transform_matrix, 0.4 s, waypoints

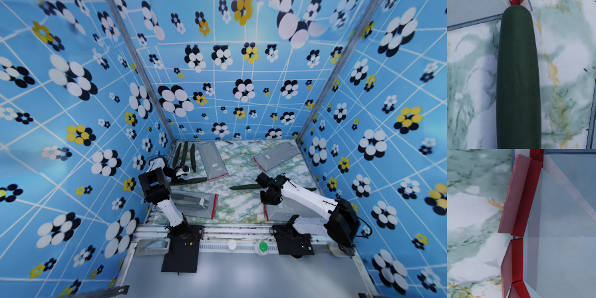R 142 -182 88, 0 1 -100, -6 -100 -1, 29. L 310 346 88, 8 -60 -79, -99 -12 -1, 55. Camera -135 45 915, 65 3 -76, 1 -100 -4
right matrix: 0.998 -0.055 -0.004 0.142 -0.055 -0.998 0.006 -0.182 -0.004 -0.006 -1.000 0.088; gripper: 0.029
left matrix: 0.087 -0.993 0.084 0.310 -0.788 -0.120 -0.604 0.346 0.610 -0.014 -0.792 0.088; gripper: 0.055

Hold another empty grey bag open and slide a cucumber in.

right matrix: 0.998 -0.064 0.005 0.140 -0.064 -0.998 0.016 -0.178 0.004 -0.016 -1.000 0.043; gripper: 0.028
left matrix: 0.083 -0.992 0.098 0.317 -0.770 -0.126 -0.626 0.345 0.633 -0.023 -0.774 0.024; gripper: 0.056
